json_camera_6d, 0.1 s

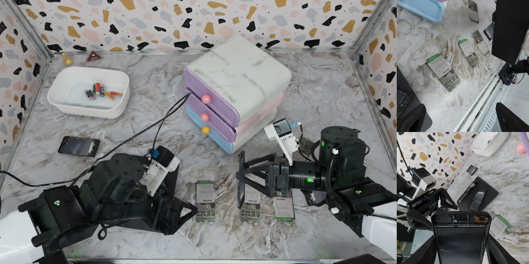R 101 84 550, -94 -2 35, 35 -14 93, 57. L -43 151 559, 72 15 68, 64 23 -73, 89. Camera 697, -2 -50 -87
{"right": {"position": [0.101, 0.084, 0.550], "rotation": [-0.028, -0.990, -0.141, 0.345, -0.142, 0.928], "gripper": 0.057}, "left": {"position": [-0.043, 0.151, 0.559], "rotation": [0.263, -0.962, -0.070, 0.644, 0.229, -0.730], "gripper": 0.089}}

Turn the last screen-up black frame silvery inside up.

{"right": {"position": [0.152, 0.094, 0.577], "rotation": [-0.057, -0.997, 0.057, 0.537, 0.018, 0.844], "gripper": 0.016}, "left": {"position": [-0.039, 0.159, 0.595], "rotation": [0.194, -0.963, 0.186, 0.877, 0.086, -0.472], "gripper": 0.089}}
